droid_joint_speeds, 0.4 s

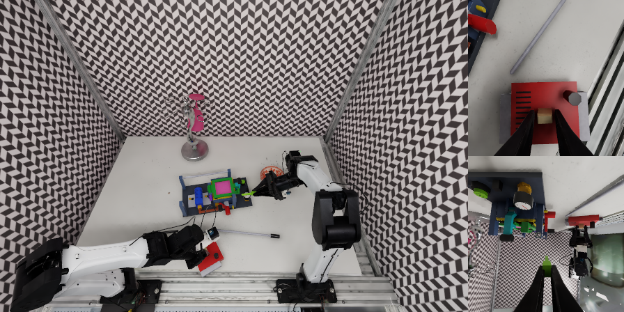R joints 3 102 75 -65 -61 82, 307 -142 153, -7 87 -49, -99 -11 -6, 11. L joints -65 70 31 -20 -2 -3, 126 55 42, 24 -44 -87, -88 -48 0, 30. Camera -107 -60 880, 63 0 -77, 0 -100 -1

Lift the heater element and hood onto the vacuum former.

[0.00, 0.00, 0.00, 0.00, 0.00, 0.00, 1.00, 0.00, 0.00, 0.00, 0.00, 0.00, 0.00, 0.74]
